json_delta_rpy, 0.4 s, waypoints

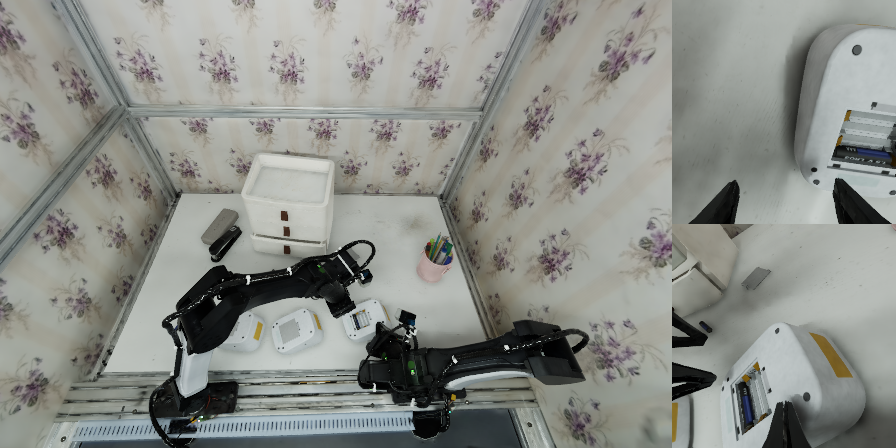R 149 -188 63, 88 9 -47, -14 -89 -44, 0. L 233 -91 60, 14 -35 -92, -94 -35 -1, 59. Camera -145 -16 882, 64 -7 -77, -6 -100 3

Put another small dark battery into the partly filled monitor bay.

{"left": {"position": {"x": 107.1, "y": 61.3, "z": -2.6}, "rotation": {"roll": -6.0, "pitch": -2.4, "yaw": 16.4}, "grip": 0.63}}
